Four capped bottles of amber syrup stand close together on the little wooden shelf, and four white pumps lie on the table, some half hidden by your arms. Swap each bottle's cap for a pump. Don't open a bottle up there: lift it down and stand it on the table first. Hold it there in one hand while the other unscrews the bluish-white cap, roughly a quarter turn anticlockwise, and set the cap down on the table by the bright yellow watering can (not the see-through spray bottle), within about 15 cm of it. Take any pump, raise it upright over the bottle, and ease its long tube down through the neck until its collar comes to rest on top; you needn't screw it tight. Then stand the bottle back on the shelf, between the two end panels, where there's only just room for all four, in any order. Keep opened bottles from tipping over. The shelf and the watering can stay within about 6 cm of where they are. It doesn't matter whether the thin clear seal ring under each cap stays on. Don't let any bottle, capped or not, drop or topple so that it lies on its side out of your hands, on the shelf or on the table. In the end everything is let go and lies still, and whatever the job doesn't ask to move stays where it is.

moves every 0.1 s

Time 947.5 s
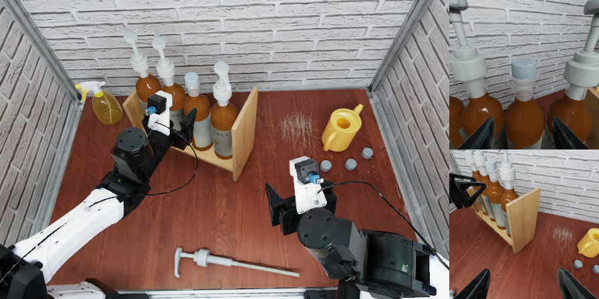C559 R535640313469535588594500533070 L479646368541503591591501459060

L517495534
L517492534
L513491527
L510491521
L505492511502500499492
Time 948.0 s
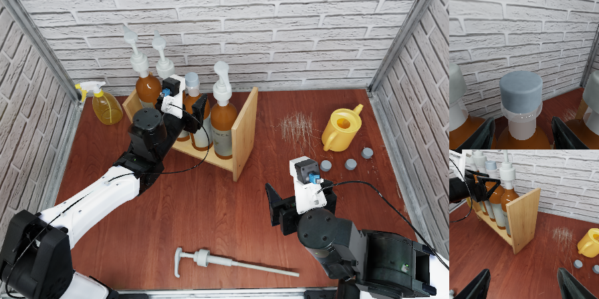C559 R535640313469535588594500533070 L485646379540503591591501459058

L503492507502500499492
L501494504
L501495503
L501496503
L501496503
L501496503501500500489
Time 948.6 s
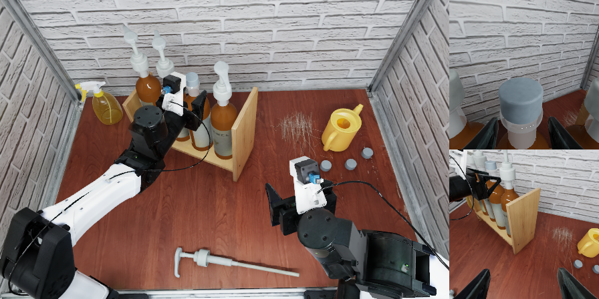C559 R535640313469535588594500533070 L485645380540503591591501459050

L501497502501500500489
L500498501501500500495
hold
hold
hold
L500500500500500500460
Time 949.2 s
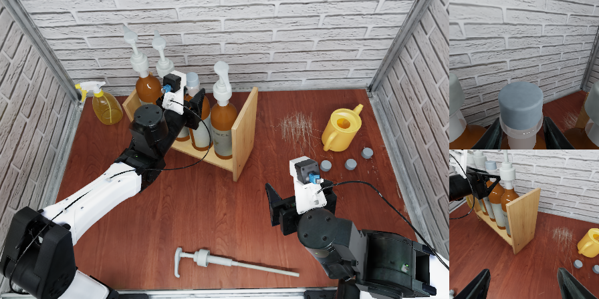C559 R535640313469535588594500533070 L485644380540502591591501460036

L500500500500501500460
L500500500500501500471
L500500500500501500471
L501500499500501500471
L500485499504501498490
L500470498508501496490
L500464498509500495490
L499449497513500494490
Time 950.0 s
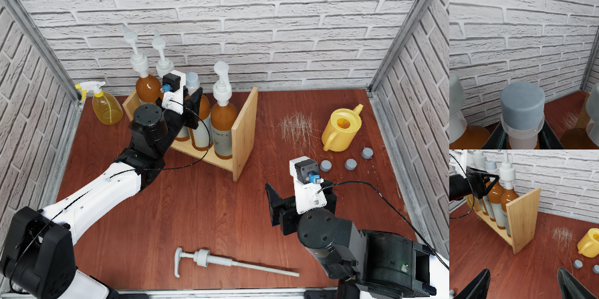C559 R535640313469535588594500533070 L485644380541502591591500459030

L498434495517500492490
L498434494517500491490
L497434493517500491490
L497435492518500491490
L496435492518500491490
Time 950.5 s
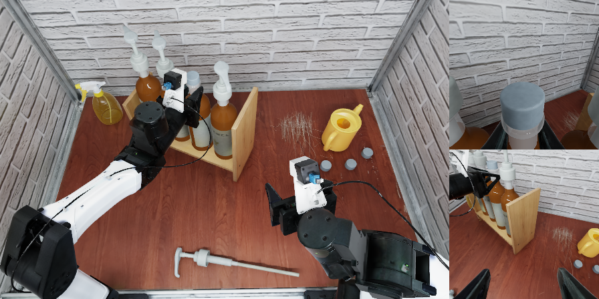C559 R535640313469535588594500533070 L486644381541503591591500459030

L496435492518500491490
L496435492518500491490
L496435492518500491490
L493437486518500491490
L490437480519500491490
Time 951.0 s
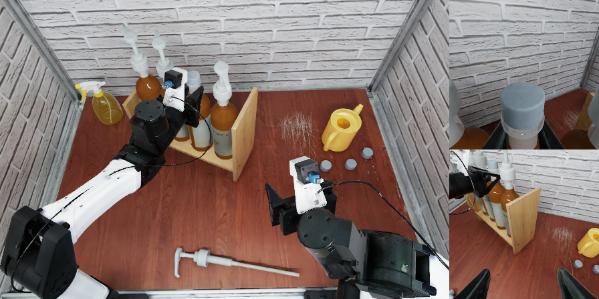C559 R535640313469535588594500533070 L486644381541505591591501459030

L484438466518500490490
L477439453518500491490
L478439456518500490490
L480440460519499490490
L481440460520500490490
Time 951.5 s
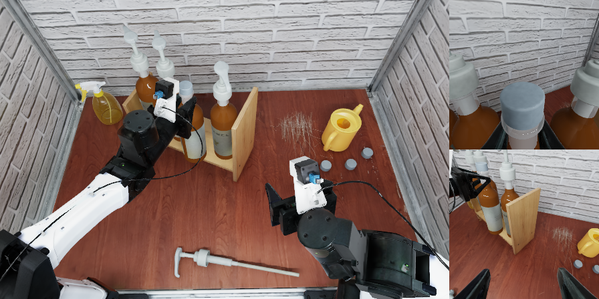C559 R535640313469535588594500533070 L481644372541508591591501459030

L478439452521501489490
L479439459521500489490
L483440464520501489490
L489441471521508490490
L492441470522516490490
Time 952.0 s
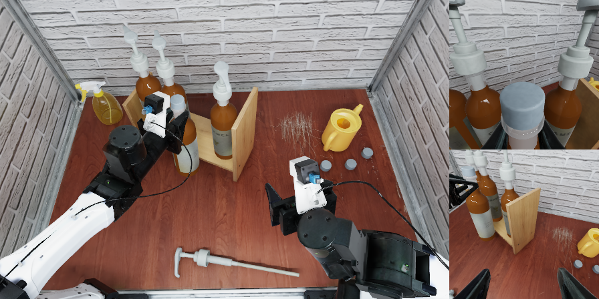C559 R535640313469535588594500533070 L477646362545512589589501455030

L496442470522522491490
L502440469523526491490
L512442467524529490490
L520446464523532490490
L526454460522534490490
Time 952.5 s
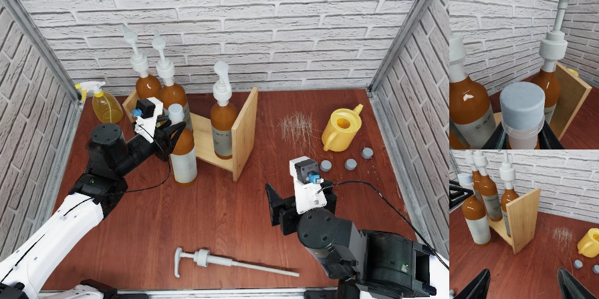C559 R535640313469535588594500533070 L477649357567515573574496433030

L530460460520535491490
L532467460519535491490
L533474462518534491490
L533481462517532491490
L534487461515531492490
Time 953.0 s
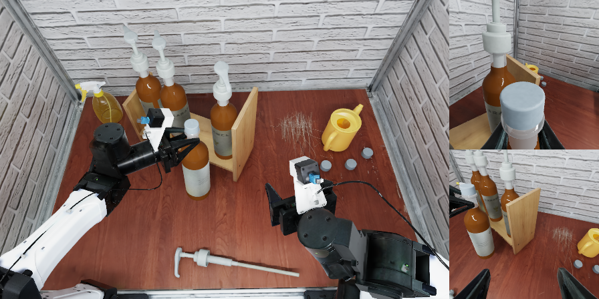C559 R535640313469535588594500533070 L488651347589512545546491412030

L527484466515525492490
R495500499500501500493 L527487462514526492490
R490500499499503500493 L527490460513526492490
R490500500499504500500 L523491464512523492490
R480500500498507500500 L523498463510524493490
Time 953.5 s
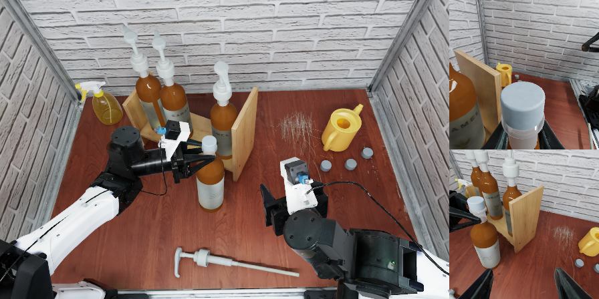C559 R531642313471538588595498532064 L498656337597509521522490403030

R472500500496511501500 L522503461508525493490
R474498500497511501500 L518502466507522493490
R473501501497513501500 L513506471507518494490
R474506501497514500500 L507508476507514494490
R472500501498515503500 L503510480508510494490
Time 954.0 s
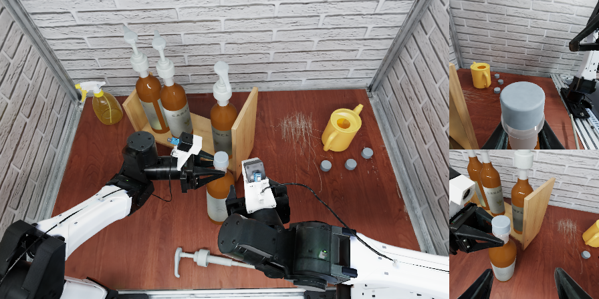C559 R515644313481544588597497522064 L503662331600508503504488401030

R482500501500512502500 L502506483508508494490
R487502500501511501500 L501504485507507495490
R490499499502510501500 L501507487505506496490
R485495499502509501500 L500510488503505497490
R486498499502508500500 L500512488502504497490
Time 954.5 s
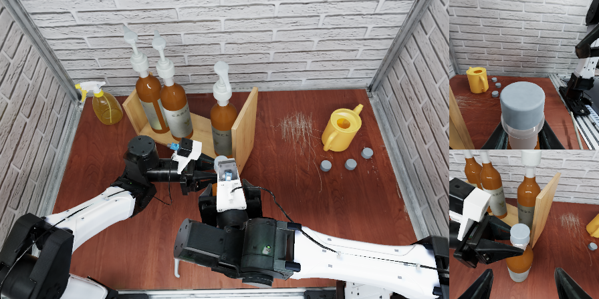C559 R504646313490545589599500512064 L504663329600504499499494400030

R493499499502507498500 L500513489501503498490
R497499501502506498500 L500510490501502498490
R499498502502506498500 L500508491501502499490
R499499503501505498500 L500506492
R500499503501504497500 L500506492501502499490
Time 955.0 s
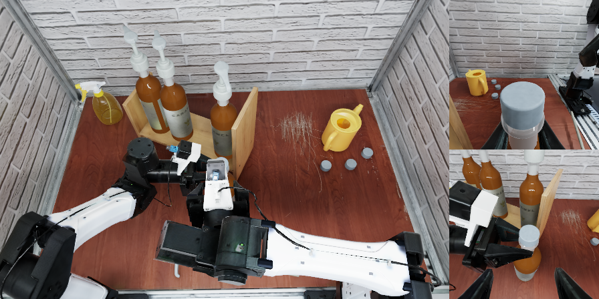C559 R500647314494546588600501506064 L504663329600503498498497400030

R503499503502503497500 L500509492499502499490
R505498502502503497500 L500512492498502500490
R505498501502502497500 L500515492497502501490
R505498501502502497500 L500515492497501501490
R504497501502502497500 L500515492497501501490
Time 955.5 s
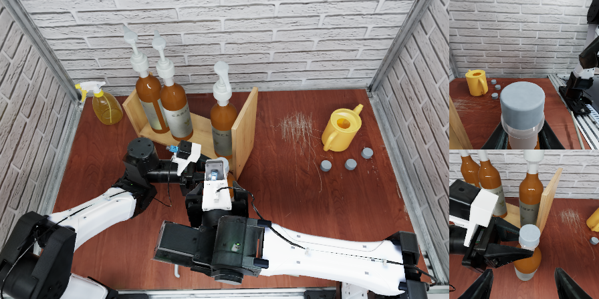C559 R500647314495546588600500505064 L504663329600503498498497400030

R504497501502502498500 L500515492497501501490
R503498501 L500515492497501501490
R502499501 L500515492497501501490
L500515492497501501490
L500515493496501501490
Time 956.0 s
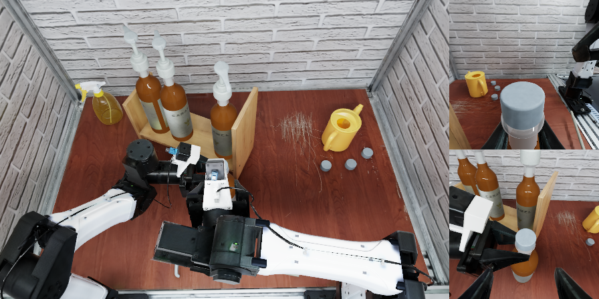C559 R501647314497545589600499504064 L504663327600502497497499400030

L500514495495501502490
L500514498494500502490
L500513499493500503490
L500513499493500503490
L500513500493500503490
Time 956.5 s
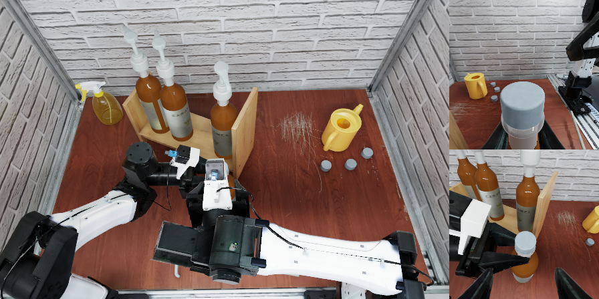C559 R501647314497545589600499504064 L504663327600501497497500400030

L500513499494500503490
L500513499494500503490
L500513500494500503490
L500512500494500503490
L500512500494500503490
L500512499494500503490
L500512499494500503490
L500512500494500503490
R500502504 L500505500497500501490
R501504508 L500499500500500500490
R501510518
R503516525
R503517529
R501512529499497502500
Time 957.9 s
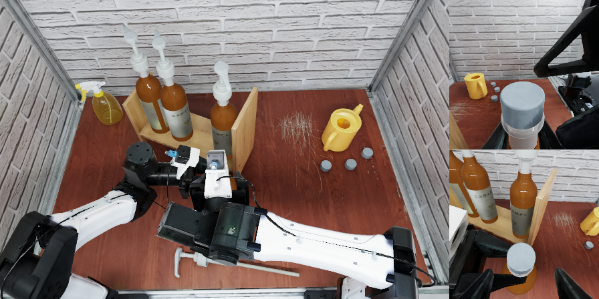C559 R502653324502545589600495500064 L504663327600501497497500400030

R498505523499496503500
R496503516499495504500
R495500507499495504488
R497500501499495503488
R498497498499496503493
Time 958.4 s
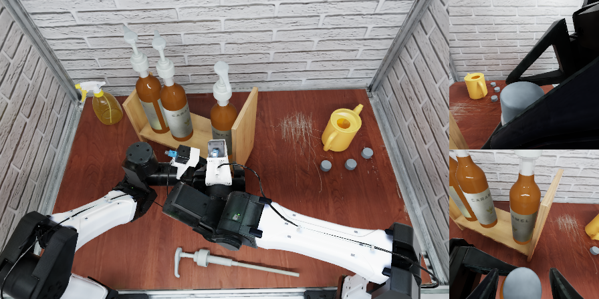C559 R502655330501545589600496501053 L504663327600501497497500400030

R500498497499497502500
R501498497499497502500
R501498497499497502500
R501498498499498502490
R500498498500499502490
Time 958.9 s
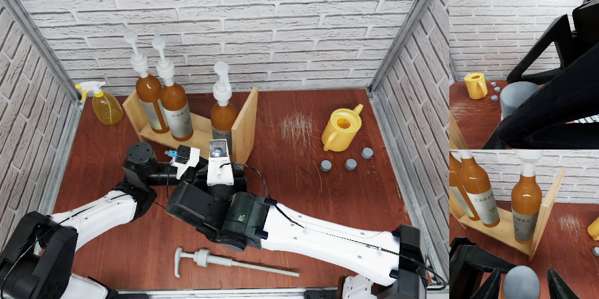C559 R502654329498545589600498503045 L504663327600501497497500400030

R499501499500500501494
R500502500
hold
hold
R500501500500500500460
